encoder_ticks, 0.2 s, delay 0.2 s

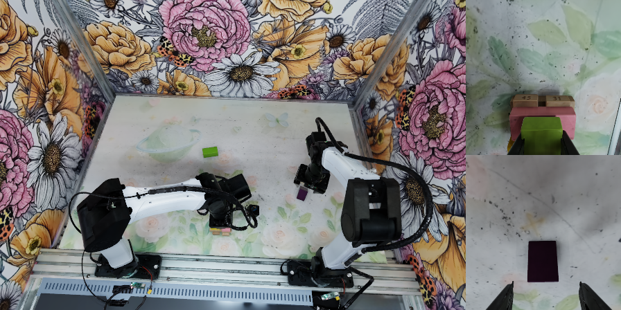R joints 4 97 62 -55 0 25, 283 -284 53, -1 0 -100, -36 -93 0, 59. L joints -61 99 67 -50 5 28, 149 2 66, -1 -16 -99, -100 -1 1, 29. Camera -106 -24 897, 52 1 -85, 4 -100 1
2093,3151,2749,1419,2047,2332,59,1353,3179,2813,1481,2103,2369,29

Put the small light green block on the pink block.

2093,3151,2749,1419,2047,2332,59,1354,3171,2818,1473,2103,2371,44
